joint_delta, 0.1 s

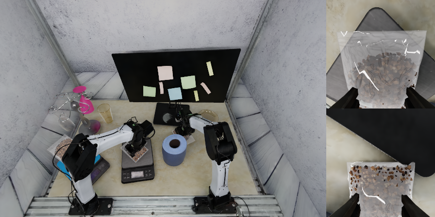R joints 16 115 76 -36 -3 -9, 407 -181 20, 24 12 -96, 42 -91 -1, 58. L joints -42 106 76 -62 -11 -90, 271 109 66, 12 16 -98, 75 -66 -2, 59. Camera -132 -55 882, 66 0 -75, -1 -100 -1

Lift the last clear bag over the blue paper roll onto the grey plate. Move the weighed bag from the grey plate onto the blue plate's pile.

R499480533422500481460 L500486548415501500459
